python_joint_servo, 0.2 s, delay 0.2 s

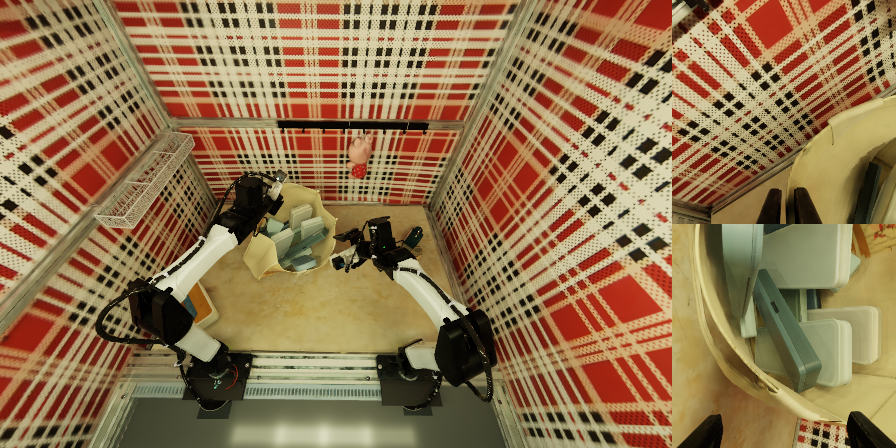R joints 22 77 58 -18 -32 -93, 328 -80 229, 43 74 -51, 53 24 81, 69. L joints -23 92 87 -14 -15 27, 481 148 351, 94 -14 -32, -29 -81 -51, 7. Camera -121 -65 895, 64 0 -77, 1 -100 1
right.servo_j([0.382, 1.342, 1.011, -0.307, -0.566, -1.617])
right.gripper.move(0.069)
left.servo_j([-0.402, 1.611, 1.525, -0.236, -0.259, 0.480])
left.gripper.move(0.007)

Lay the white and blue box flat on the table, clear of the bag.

right.servo_j([0.422, 1.392, 1.073, -0.311, -0.591, -1.640])
left.servo_j([-0.396, 1.624, 1.520, -0.152, -0.266, 0.498])
left.gripper.move(0.000)
